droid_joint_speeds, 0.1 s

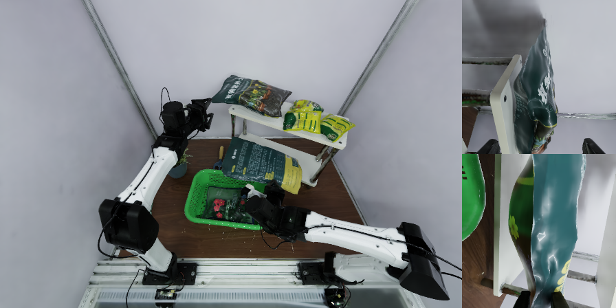R joints 65 80 55 -25 70 -43, 270 -100 225, 93 -23 -29, 28 -6 96, 15. L joints -10 97 94 3 21 -91, 516 151 413, 85 -52 -3, 4 1 100, 65. Camera -49 62 792, 65 0 -76, 0 -100 -1

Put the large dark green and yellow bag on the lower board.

[-0.33, 0.17, -0.13, 0.62, -0.10, -0.46, 1.00, 0.00, 0.00, 0.00, 0.00, 0.00, 0.00, 0.31]
